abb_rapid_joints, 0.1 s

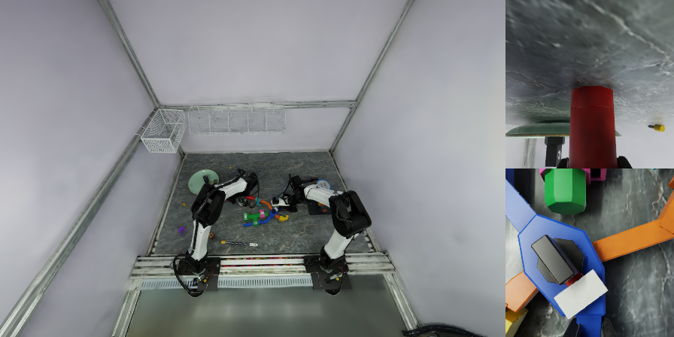R joints 18 101 56 -37 -32 -76, 273 -120 25, -5 54 -84, 100 10 1, 14. L joints -35 121 86 -65 -45 74, 358 200 54, 28 66 -70, -92 40 1, 27. Camera -108 38 889, 62 0 -78, -2 -100 -1
T_ROB_R: MoveAbsJ [18.1,101.1,56.0,-37.4,-31.7,-75.7], vmax, fine, tool0;
T_ROB_R: g_MoveTo 13.9;
T_ROB_L: MoveAbsJ [-35.0,121.3,85.7,-65.0,-45.5,74.0], vmax, fine, tool0;
T_ROB_L: g_MoveTo 26.8;

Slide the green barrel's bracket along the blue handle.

T_ROB_R: MoveAbsJ [18.1,101.3,55.8,-37.2,-31.7,-75.7], vmax, fine, tool0;
T_ROB_R: g_MoveTo 27.9;
T_ROB_L: MoveAbsJ [-35.0,121.3,85.7,-64.9,-45.5,74.2], vmax, fine, tool0;
T_ROB_L: g_MoveTo 0.0;
